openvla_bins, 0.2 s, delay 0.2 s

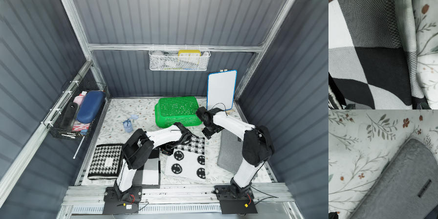R 339 146 873, 51 41 76, 76 -63 -18, 89. L -31 245 815, -53 49 69, 81 54 24, 54. Camera 864, 1 -65 -76

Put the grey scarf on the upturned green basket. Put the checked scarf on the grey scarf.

134 139 127 126 146 149 254 128 138 124 126 122 121 150
